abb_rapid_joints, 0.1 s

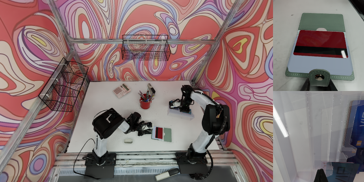R joints 0 103 76 -64 1 -75, 321 -304 82, -2 -1 -100, 96 -26 -2, 0. L joints -45 111 35 32 43 32, 184 -41 13, -10 -85 -51, -99 11 2, 21. Camera -124 74 888, 63 -1 -77, -2 -100 1
T_ROB_R: MoveAbsJ [-0.3,103.0,76.2,-63.9,0.8,-75.2], vmax, fine, tool0;
T_ROB_R: g_MoveTo 0.0;
T_ROB_L: MoveAbsJ [-45.0,110.6,34.8,32.1,42.8,32.4], vmax, fine, tool0;
T_ROB_L: g_MoveTo 20.8;

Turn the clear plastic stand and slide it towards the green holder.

T_ROB_R: MoveAbsJ [-0.3,101.2,75.2,-63.7,0.4,-75.0], vmax, fine, tool0;
T_ROB_L: g_MoveTo 13.9;
